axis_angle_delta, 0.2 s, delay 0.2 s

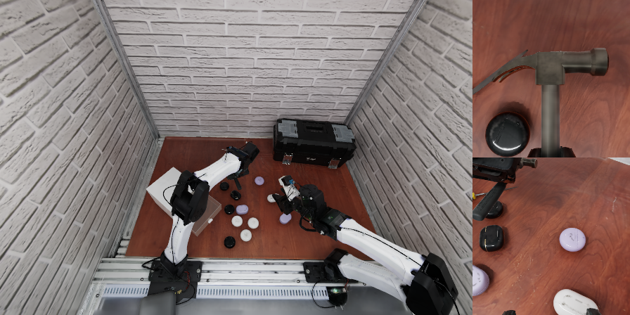R 268 -112 156, 70 50 -52, 58 -81 0, 43. L 408 84 99, 40 18 -90, 34 -94 -3, 11. Camera -121 81 877, 63 -1 -78, 0 -100 2

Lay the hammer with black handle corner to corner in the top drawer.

right position: -1.3 4.2 -0.2; rotation: -0.04 0.04 1.00 3.2; gripper: 4.3
left position: -3.8 2.3 5.0; rotation: -0.55 -0.73 -0.40 0.7; gripper: 0.0
